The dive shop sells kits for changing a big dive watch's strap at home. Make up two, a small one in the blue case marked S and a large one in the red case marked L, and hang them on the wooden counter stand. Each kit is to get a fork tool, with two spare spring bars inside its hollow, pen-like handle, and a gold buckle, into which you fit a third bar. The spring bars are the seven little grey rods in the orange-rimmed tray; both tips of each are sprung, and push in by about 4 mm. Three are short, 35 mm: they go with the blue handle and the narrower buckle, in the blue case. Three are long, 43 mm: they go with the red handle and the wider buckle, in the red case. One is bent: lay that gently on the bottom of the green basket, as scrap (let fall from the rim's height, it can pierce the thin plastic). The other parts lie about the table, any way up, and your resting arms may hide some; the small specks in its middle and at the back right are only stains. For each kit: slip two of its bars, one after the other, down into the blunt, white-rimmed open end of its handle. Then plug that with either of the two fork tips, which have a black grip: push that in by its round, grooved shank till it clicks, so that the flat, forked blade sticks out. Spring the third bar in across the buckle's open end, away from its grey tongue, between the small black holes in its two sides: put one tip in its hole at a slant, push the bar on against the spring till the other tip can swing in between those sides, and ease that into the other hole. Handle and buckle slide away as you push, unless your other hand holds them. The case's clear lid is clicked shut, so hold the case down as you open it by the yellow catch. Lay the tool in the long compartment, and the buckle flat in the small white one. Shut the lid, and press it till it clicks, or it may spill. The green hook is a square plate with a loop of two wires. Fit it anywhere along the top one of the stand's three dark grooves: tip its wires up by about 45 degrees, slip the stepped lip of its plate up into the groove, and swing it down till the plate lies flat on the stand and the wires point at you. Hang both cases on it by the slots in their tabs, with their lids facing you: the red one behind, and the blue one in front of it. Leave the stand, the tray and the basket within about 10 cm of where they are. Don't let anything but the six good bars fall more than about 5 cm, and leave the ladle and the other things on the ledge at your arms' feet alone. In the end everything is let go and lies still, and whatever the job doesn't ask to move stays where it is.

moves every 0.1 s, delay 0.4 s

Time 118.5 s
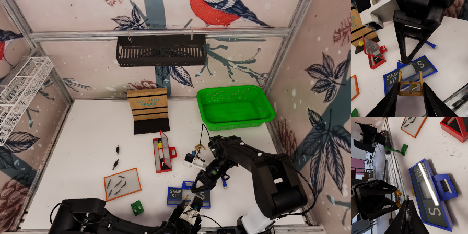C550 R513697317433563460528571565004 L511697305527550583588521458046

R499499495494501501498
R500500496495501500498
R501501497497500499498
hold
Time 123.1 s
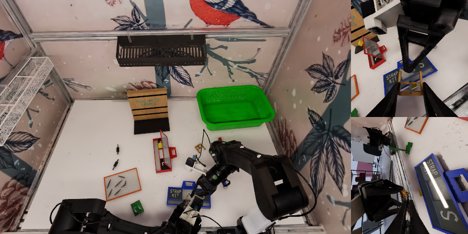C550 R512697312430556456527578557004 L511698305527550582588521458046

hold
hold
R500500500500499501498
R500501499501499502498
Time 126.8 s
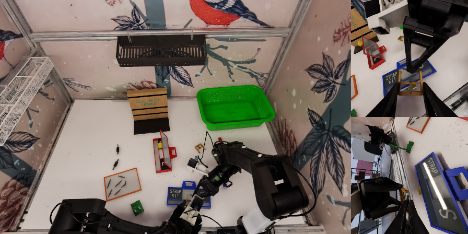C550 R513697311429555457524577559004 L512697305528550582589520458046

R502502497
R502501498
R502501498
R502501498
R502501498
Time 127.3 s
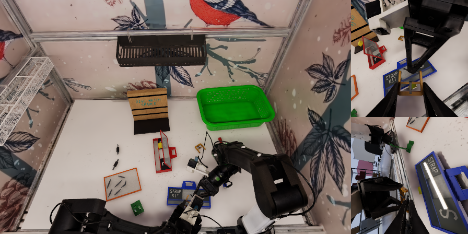C550 R513698311429555456524578558004 L511697305527550582589520458046

R502501499
R502501499
R501501499
hold
R502502498500497498498
R503502497501495498498
R503502497501492498498
R503501498502489497498 L499499501
R502502498503487496498 L498499501
R502502498503486496498 L498499501
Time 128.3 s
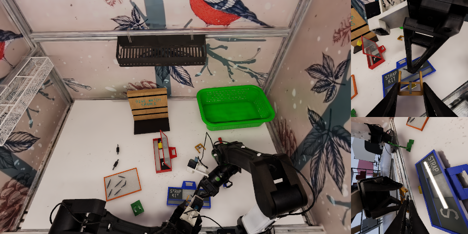C550 R514698310430555454524578557004 L512698305528550582588520457046

R502502498503487496498 L498499501
R503502498503487496498 L498499501
R503502499503490497498 L498499501
R503502499503494497498 L499499501
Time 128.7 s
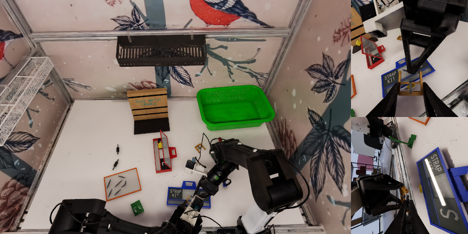C550 R514698310436556448519578560004 L512698305528550582588519457046

R503502500502496498498 L499499501
R503501500502497498498
R503501500502498498498
R503501500501498498498
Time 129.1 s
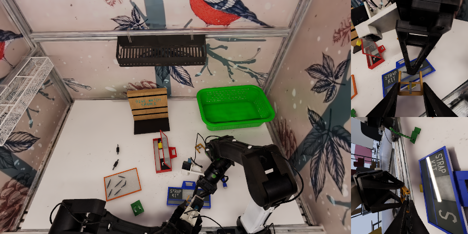C550 R514698309441557443515577562004 L512698305528550582588520457046

R503502500501498498498
R503502500501498498498
R500501501501498497498 L499500501
R497501502501497497498 L498500501
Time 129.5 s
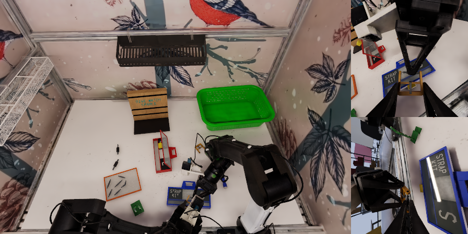C550 R514698309441558443514577563004 L512697305528550582588520457046

R497501503501498497498 L498500501
R496501504500499497498
R495500504500499497498
R495500504
R496500504
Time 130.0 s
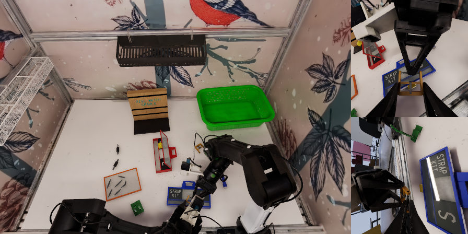C550 R513698309444559442513576564004 L512697305527550582588521458046

R497500504 L502501500
R497500504 L503501499
R497500504 L502501499
R497500504
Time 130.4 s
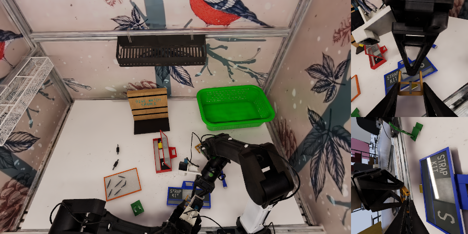C550 R513698310447560441514576564004 L511697305527550583588522458046

R497500504
R497500504
R497500503
R497500503 L501501499
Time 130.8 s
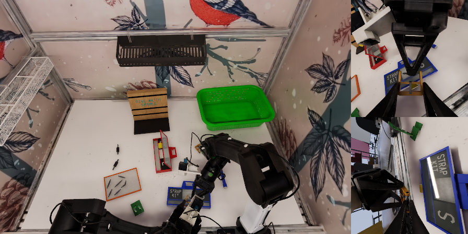C550 R513698310447560440515576563004 L511697305527550583588522458046

R497500503 L502501499
R497500503 L501501499
R497500502
R498500502
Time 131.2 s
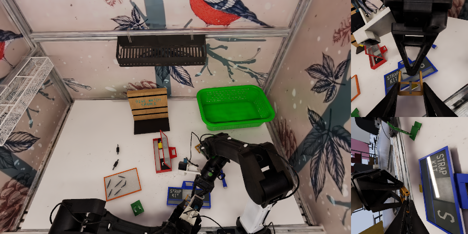C550 R513698310448561440516576563004 L511697305527549583588522459046

R498500502 L502500499
R498500502 L502500499
R498500501 L502500499
R499500501 L502500499
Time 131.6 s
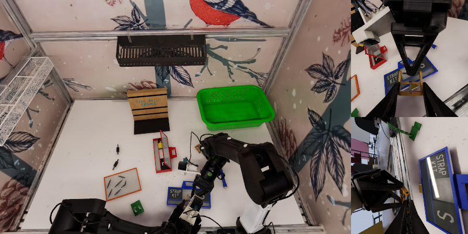C550 R512698310448561441515575564004 L511697305527549583588522459046

L502500499
L502500499
L502500498
L502500499
L502500499
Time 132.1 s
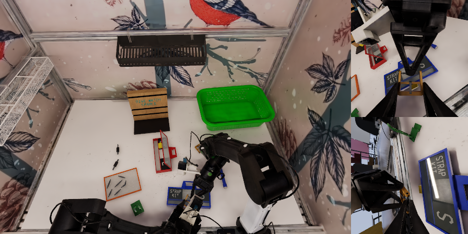C550 R512698310447561441515575564004 L511697305527549583588522459046

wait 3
R499499500500501501498
R499499501501501503498
hold
hold
R499498500
hold
R499498500
R499498500
R499498500
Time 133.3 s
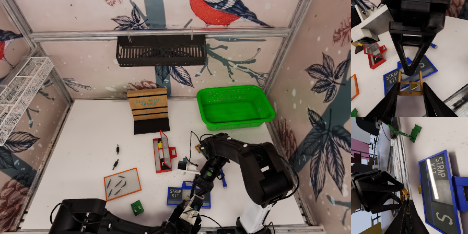C550 R512698310446560441514575564004 L511698305527550582588521458046

R499498500
hold
hold
hold
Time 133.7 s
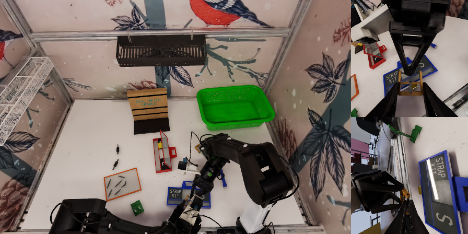C550 R512698310445560442513575565004 L511698305527550582588521458046

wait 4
R499499499499501500514
R499499499499501500510
R499499499499500500507
hold
R502502499
R502502499
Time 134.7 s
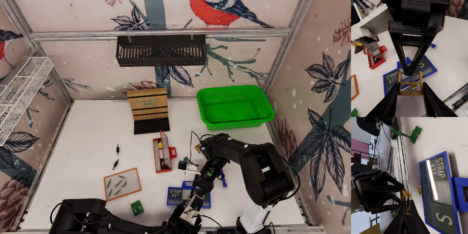C550 R511697311444560442513575565014 L511698305527550582588521458046

R510498505497498495500
R518493510495497493500
R513489522500494493507 L487501492500501498490
R506487527506491495507 L474503484500503497490
R500489523508490496500 L468504482499503497490
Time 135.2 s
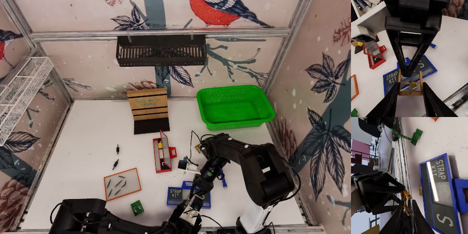C550 R511697311444559442513575564014 L511698305527550582588521458046

R494490523509490496510 L479498487500502496490
R488491524510490495510 L496493496500499495490
R484491529511490495506 L502496502501498497490
R480490530513491494511 L501497503501498498490
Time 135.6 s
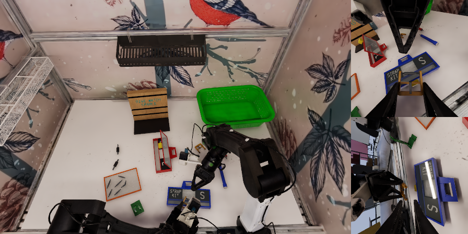C550 R512692321446563445513571569019 L505701302528551581586524456046

R479491530513492493510 L501497502
R477492529514492492506 L499499502
R486497520509495493500 L498499501
R485499520510495492510 L498499502
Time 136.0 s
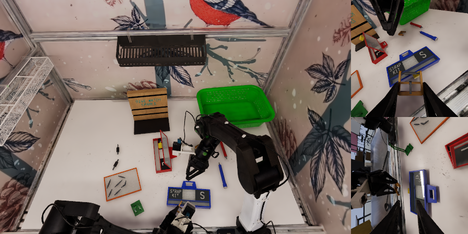C550 R506688331450571449507561579034 L505700301530551581586522455046

R482500523511495491510 L498499502
R474497529515494492506 L498500502
R469497531517493492508 L498499501
R470499531518494492508 L498499501
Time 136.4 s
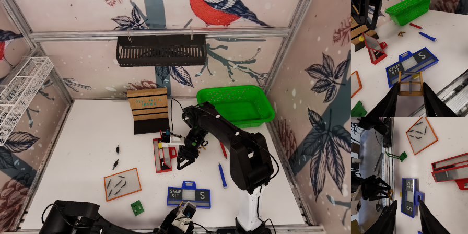C550 R499684338455578456503551586043 L505700301530551581586522455046

R472501530517495492500 L498499502
R473507531518494490500
R473511534519494489500
R478513530517495489500
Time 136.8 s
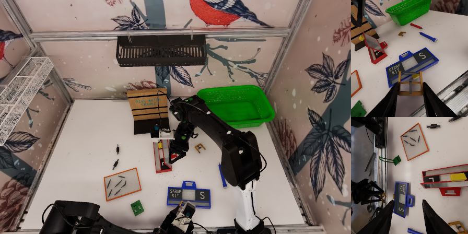C550 R489681347461585466497536593055 L505700301529550581587521456046

R482521530517495488500
R486527532517495486500
R489526530516495488500
R492530528515495488500
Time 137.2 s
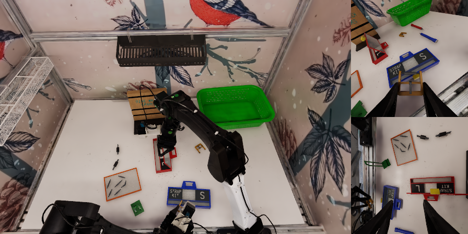C550 R478682355467592478492521597056 L505700301529550582587521456046

R497530523513495489500
R496527524514496491500
R495524524513496494500
R494519520512496495500
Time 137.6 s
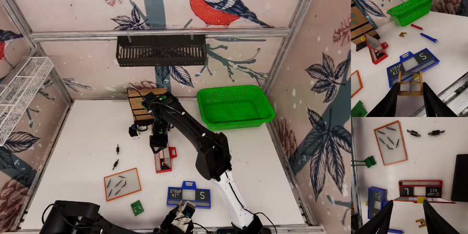C550 R475689361479597486489512599056 L505700301529550582587521456046

R495520515509497496500
R496521511507498497500
R496522509505498498500
R495517510506498499500
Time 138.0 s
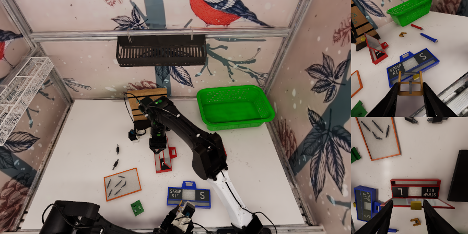C550 R475694365485599493487505599056 L505700301529550582587521456046

R494511511507498500500
R494511511507499500500
R495510510506499500500
R495506510507499500500
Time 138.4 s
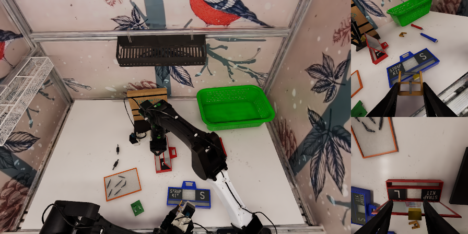C550 R476700365487599493486506599056 L505700301529550582587521456046

R495502509507499500500
R496501509506499500500
R496498509506499500500
R496498509506499500500
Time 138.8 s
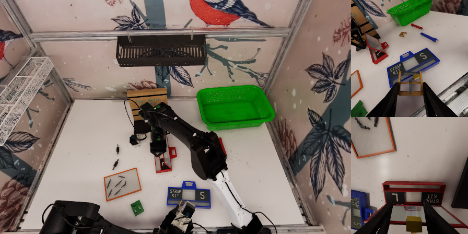C550 R475703366487599493486505599056 L505700301529550582587522456046

R496498508506499500500
R496498507506499500500
R497498505504499500500
R498498503
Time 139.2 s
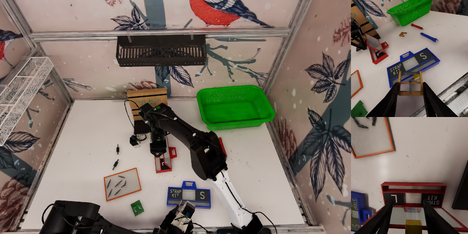C550 R475704366487599493486505599056 L505700301529550582587522456046

R500498501
R500498501
R500498500
R499498500
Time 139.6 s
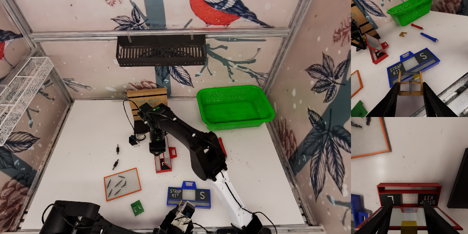C550 R474704368487599498485501599056 L505700301529550582587522456046

R500498500
R499498500
hold
R499498500
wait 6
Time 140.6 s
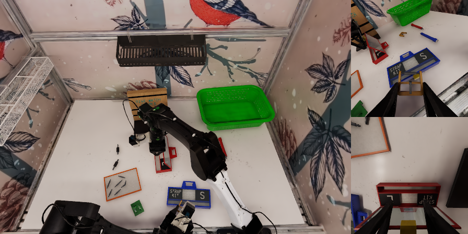C550 R474704368487599498485500599056 L505700301529550582587522456046

R509495502501501500500
R518490506
R525491506
R528493507
R531498507
R529502508
R528504507
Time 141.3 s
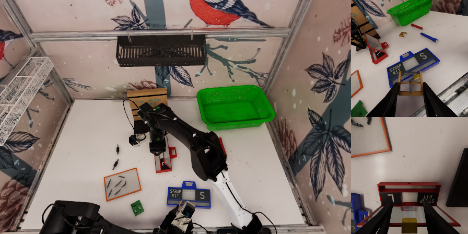C550 R476702368487599498484500599056 L505700301529550582587521456046

R528505506
R528504506
R527503506
R519502505
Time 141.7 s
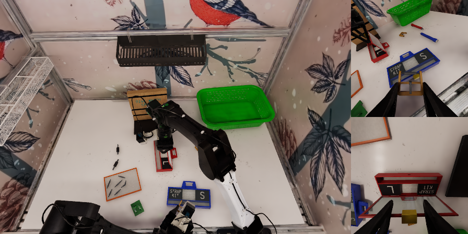C550 R484701369487599499485499599056 L505700301529550582587521456046

R512502503
R500497497498500499500
R492493492495501497500
R489483493495502498500
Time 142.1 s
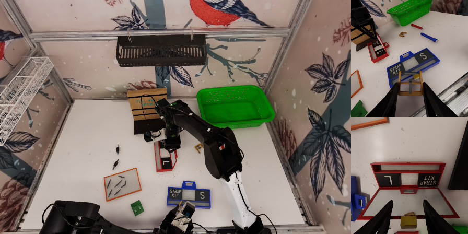C550 R492701371488599499485499599056 L505700301529550582587522456046

R485482491495501497500
R493495490495501497500
R500506492496500497500
R505514494495501497500
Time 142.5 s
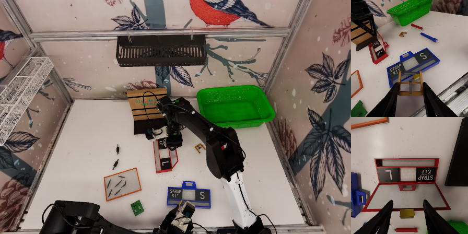C550 R490695372486599501485497599056 L505700301529550582587522456046

R505514496496501497500
R504512497496501498500
R504512498497501498500
R504512498497501498500
